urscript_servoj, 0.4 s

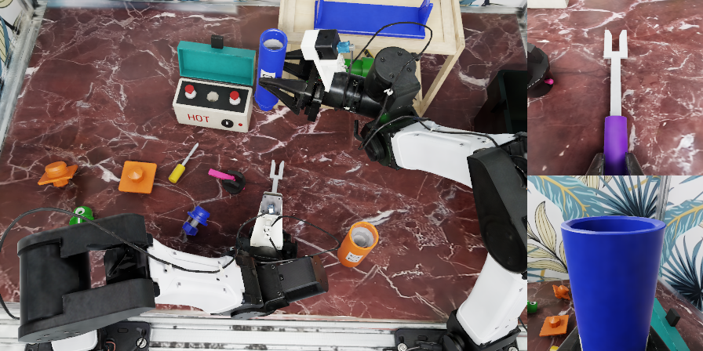R joints 24 108 58 56 -52 2, 389 14 234, 25 97 5, 97 -26 3, 39. L joints -75 106 44 -4 -50 -59, 203 8 20, 79 -8 -61, -10 -99 0, 17. Camera -49 19 822, 41 0 -91, 2 -100 1
servoj([0.4220, 1.8804, 1.0076, 0.9829, -0.8992, 0.0372]) # right
rq_move(149) # right
servoj([-1.3172, 1.8429, 0.7702, -0.0734, -0.8700, -1.0301]) # left
rq_move(210) # left

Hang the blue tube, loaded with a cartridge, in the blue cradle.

servoj([0.4220, 1.8804, 1.0063, 0.9847, -0.8992, 0.0372]) # right
rq_move(255) # right
servoj([-1.3185, 1.8477, 0.7787, -0.0988, -0.8672, -1.0382]) # left
rq_move(162) # left
